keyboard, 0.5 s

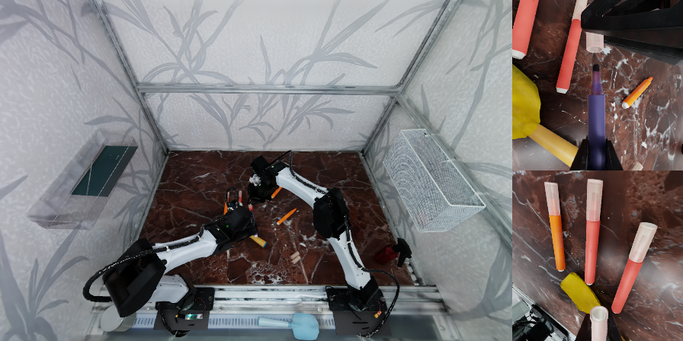R -19 812 472, -49 86 -10, 86 50 10, 14. L -6 810 363, 44 73 52, 80 -58 15, 14. Camera 884, 1 78 63, 100 -1 0

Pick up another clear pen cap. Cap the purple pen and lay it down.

R> x14 L> x14
